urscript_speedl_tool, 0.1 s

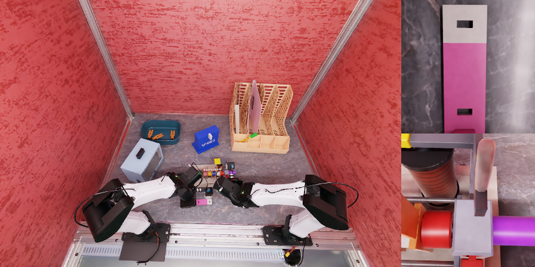R 152 814 366, -4 69 73, 100 -1 6, 11. L -16 844 270, 32 95 0, 5 -2 -100, 33. Camera 872, 2 77 63, 100 -2 0

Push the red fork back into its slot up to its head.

speedl(in_tool([0.000, 0.000, 0.000, -0.02, -0.01, -0.01]), a=5) # right
rq_move(242) # right
speedl(in_tool([0.000, 0.000, 0.000, 0.00, 0.00, 0.00]), a=5) # left
rq_move(162) # left
